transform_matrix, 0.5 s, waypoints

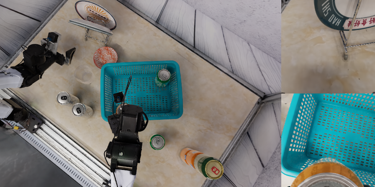R 292 -104 217, 34 42 -84, 78 -63 1, 66. L 382 336 85, 87 13 -48, 11 -99 -6, 88. Camera 277 -188 960, 15 11 -98, 59 -81 0
right matrix: 0.526 0.778 0.344 0.292 0.655 -0.629 0.419 -0.104 0.542 0.006 -0.840 0.217; gripper: 0.066
left matrix: 0.487 0.113 0.866 0.382 0.004 -0.992 0.127 0.336 0.873 -0.059 -0.483 0.085; gripper: 0.088

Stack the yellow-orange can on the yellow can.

right matrix: 0.486 0.805 0.339 0.200 0.663 -0.593 0.458 -0.197 0.569 0.002 -0.822 0.236; gripper: 0.050
left matrix: 0.487 0.113 0.866 0.382 0.003 -0.992 0.127 0.336 0.874 -0.060 -0.483 0.085
